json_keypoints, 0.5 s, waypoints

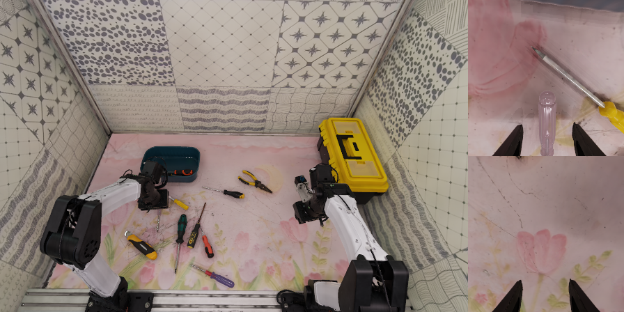R 257 -295 113, 22 6 -97, 26 -97 0, 50. L 335 243 27, 24 2 -97, 10 -100 1, 52. Camera -119 -42 902, 63 -1 -78, 0 -100 1
{"right": {"points": [230.9, -302.0, 229.9, 248.4, -261.6, 112.9, 266.3, -329.0, 113.1]}, "left": {"points": [306.7, 241.3, 143.8, 338.9, 207.5, 27.5, 331.8, 279.3, 27.0]}}

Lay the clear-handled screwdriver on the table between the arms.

{"right": {"points": [230.7, -302.0, 229.7, 248.1, -261.5, 112.7, 266.1, -329.0, 112.9]}, "left": {"points": [307.4, 241.8, 128.1, 338.4, 209.3, 11.5, 331.6, 278.7, 11.1]}}
